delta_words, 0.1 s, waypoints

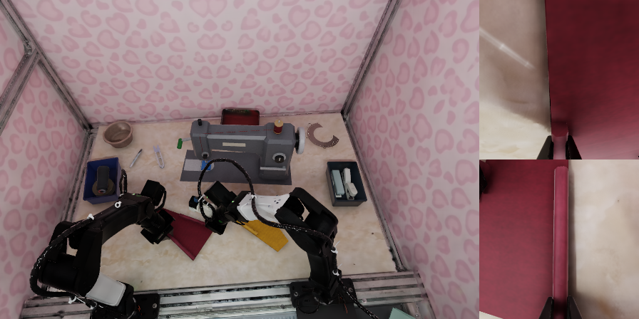R -110 980 379, -51 86 3, 33 16 93, 11. L -245 977 337, 26 97 -4, 63 -13 77, 11. Camera 998, 0 83 56, 100 0 0

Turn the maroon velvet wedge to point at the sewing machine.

R left 5 up 2 near 14 cw 14 tipleft 1 close 4 L left 6 away 18 tipaway 2 cw 14 close 5
